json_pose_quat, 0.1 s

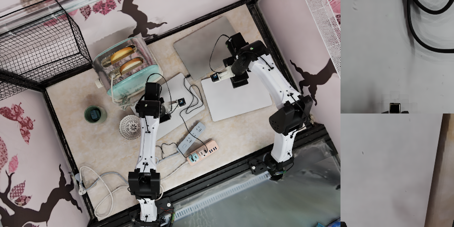R 433 -283 70, -8 1 -100, 99 -9 -8, 92. L 401 59 54, -9 -29 -95, -100 6 8, 9. Camera 327 70 959, 7 -3 -100, -39 -92 0
{"right": {"position": [0.433, -0.283, 0.070], "rotation": [0.033, -0.737, -0.674, 0.027], "gripper": 0.092}, "left": {"position": [0.401, 0.059, 0.054], "rotation": [0.134, 0.680, -0.717, 0.074], "gripper": 0.009}}

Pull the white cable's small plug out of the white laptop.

{"right": {"position": [0.433, -0.285, 0.071], "rotation": [0.031, -0.737, -0.675, 0.026]}, "left": {"position": [0.405, 0.061, 0.057], "rotation": [0.131, 0.665, -0.728, 0.101], "gripper": 0.000}}
